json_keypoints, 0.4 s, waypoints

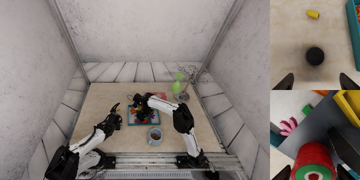R 297 -1 69, 0 -1 -100, 73 -68 0, 75. L 255 227 63, 62 -1 -79, -1 -100 0, 72. Camera -144 76 886, 67 0 -74, 0 -100 0
{"right": {"points": [297.0, 0.1, 188.7, 261.8, 31.9, 68.5, 331.8, -33.0, 68.8]}, "left": {"points": [181.5, 227.5, 157.8, 254.9, 181.1, 63.2, 255.7, 272.6, 63.3]}}

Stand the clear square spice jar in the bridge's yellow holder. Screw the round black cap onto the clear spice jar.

{"right": {"points": [301.1, -6.8, 250.3, 269.4, 27.7, 129.8, 338.3, -39.4, 130.9]}, "left": {"points": [181.7, 227.4, 157.8, 255.1, 180.7, 63.2, 256.0, 272.7, 63.3]}}
